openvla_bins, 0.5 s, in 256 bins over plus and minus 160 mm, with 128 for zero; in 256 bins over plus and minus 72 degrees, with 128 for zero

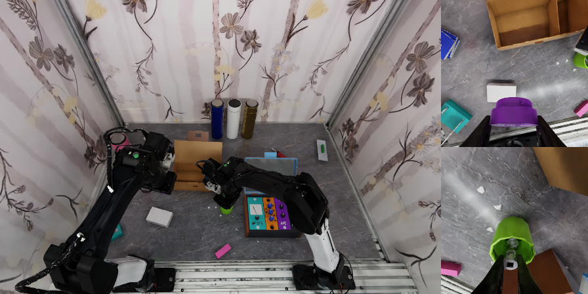R 29 226 871, 0 64 77, 61 -61 51, 17. L -191 133 750, 4 42 91, 97 20 -14, 51. Camera 882, 1 -62 -78

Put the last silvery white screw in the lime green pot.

128 128 128 128 128 128 5 128 128 128 128 128 128 100
